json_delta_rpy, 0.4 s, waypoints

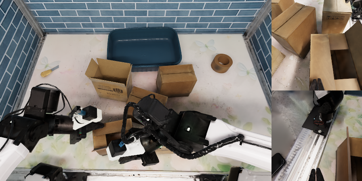R 62 58 177, -38 71 -60, 91 39 -11, 0. L 169 145 156, 16 -80 -58, -98 -18 -3, 0. Camera -2 10 715, 48 3 -88, 2 -100 -2

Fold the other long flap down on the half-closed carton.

{"right": {"position": {"x": 1.2, "y": -0.5, "z": -1.3}, "rotation": {"roll": 0.1, "pitch": -0.3, "yaw": 0.1}}, "left": {"position": {"x": -3.4, "y": -2.2, "z": 0.7}, "rotation": {"roll": -0.7, "pitch": 0.6, "yaw": -1.2}}}
